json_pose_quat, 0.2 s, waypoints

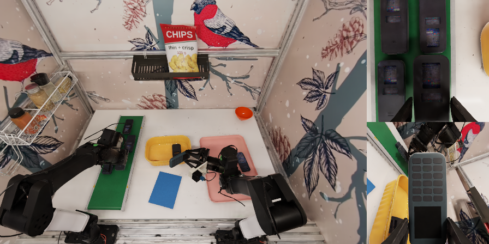R 281 -79 174, 32 94 -7, 36 -5 93, 45. L 307 252 89, 41 1 -91, 3 -100 0, 46. Camera -131 -86 847, 68 4 -74, 4 -100 -1
{"right": {"position": [0.281, -0.079, 0.174], "rotation": [0.012, -0.250, -0.689, -0.680], "gripper": 0.045}, "left": {"position": [0.307, 0.252, 0.089], "rotation": [0.002, -0.978, -0.017, -0.210], "gripper": 0.046}}

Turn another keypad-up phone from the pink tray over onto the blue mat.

{"right": {"position": [0.282, -0.054, 0.184], "rotation": [-0.005, -0.124, -0.700, -0.704], "gripper": 0.035}, "left": {"position": [0.300, 0.252, 0.068], "rotation": [0.001, -0.983, -0.016, -0.184], "gripper": 0.036}}
